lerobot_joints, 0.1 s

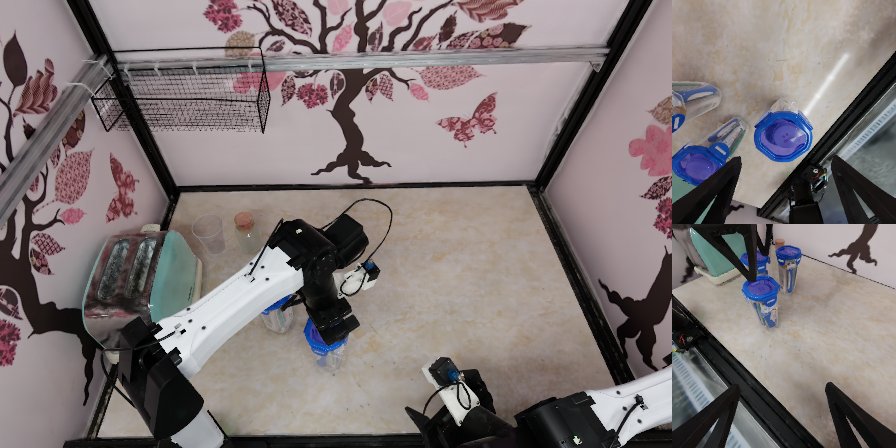R joints 106 48 40 -54 49 53, 70 -94 185, 63 51 -59, 63 -78 1, 87. L joints -46 94 92 -82 2 14, 210 78 201, 5 -10 -99, -86 -50 0, 92. Camera -125 51 882, 64 1 -77, -1 -100 -2
{"right_j1.pos": 106.3, "right_j2.pos": 48.2, "right_j3.pos": 40.3, "right_j4.pos": -53.6, "right_j5.pos": 48.6, "right_j6.pos": 53.5, "right_grip.pos": 94, "left_j1.pos": -45.5, "left_j2.pos": 94.1, "left_j3.pos": 92.2, "left_j4.pos": -82.4, "left_j5.pos": 2.2, "left_j6.pos": 13.8, "left_grip.pos": 100}

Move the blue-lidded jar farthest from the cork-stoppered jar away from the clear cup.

{"right_j1.pos": 106.3, "right_j2.pos": 48.4, "right_j3.pos": 40.5, "right_j4.pos": -53.8, "right_j5.pos": 48.7, "right_j6.pos": 53.7, "right_grip.pos": 93, "left_j1.pos": -45.6, "left_j2.pos": 94.4, "left_j3.pos": 92.6, "left_j4.pos": -83.2, "left_j5.pos": 1.9, "left_j6.pos": 13.9, "left_grip.pos": 100}
